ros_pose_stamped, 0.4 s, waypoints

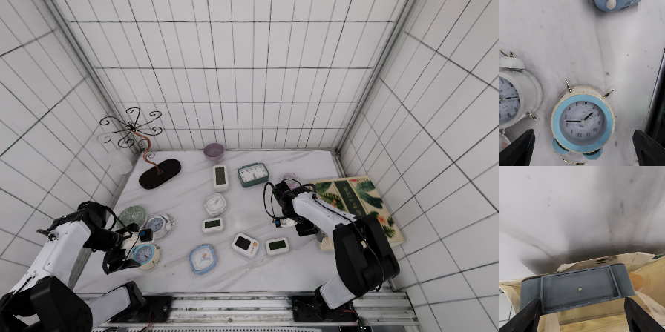R 276 -302 80, 15 -57 -80, 99 7 14, 79. L 160 327 93, 6 -34 -94, -98 -20 1, 91. Camera -54 -59 800, 65 0 -76, 0 -100 0
right_pose: {position: {x: 0.2761, y: -0.3015, z: 0.0796}, orientation: {x: 0.662, y: 0.681, z: -0.161, w: 0.269}}
right_gripper: {position: 0.0791}
left_pose: {position: {x: 0.1598, y: 0.3273, z: 0.0928}, orientation: {x: 0.764, y: -0.620, z: 0.132, w: 0.116}}
left_gripper: {position: 0.0913}

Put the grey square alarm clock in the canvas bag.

right_pose: {position: {x: 0.2989, y: -0.3007, z: 0.0917}, orientation: {x: 0.659, y: 0.630, z: -0.023, w: 0.410}}
right_gripper: {position: 0.0665}
left_pose: {position: {x: 0.1596, y: 0.3271, z: 0.0928}, orientation: {x: 0.764, y: -0.620, z: 0.133, w: 0.117}}
left_gripper: {position: 0.0926}
